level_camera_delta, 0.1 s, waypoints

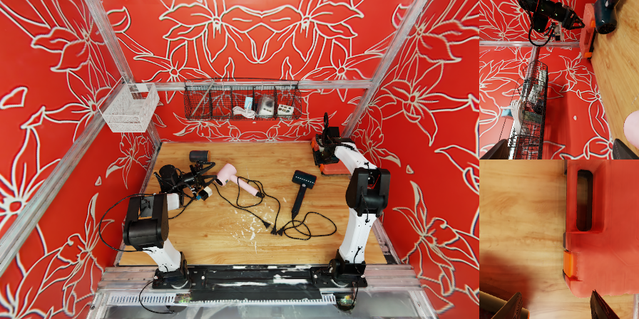R 417 766 639, 15 90 41, 99 -17 2, 55. L -120 667 505, 91 1 42, 0 100 -1, 85. Camera 877, -1 76 65, 100 1 0

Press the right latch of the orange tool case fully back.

R498466506509499497500 L501500500500500500501
